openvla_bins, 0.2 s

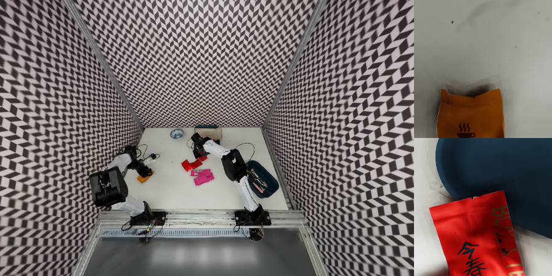R -43 125 994, -9 38 92, 92 -33 23, 71. L -417 231 906, 16 51 85, 73 51 -45, 78. Camera 899, -1 -63 -78

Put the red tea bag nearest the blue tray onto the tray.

127 130 131 128 127 127 200 128 128 128 128 128 128 217
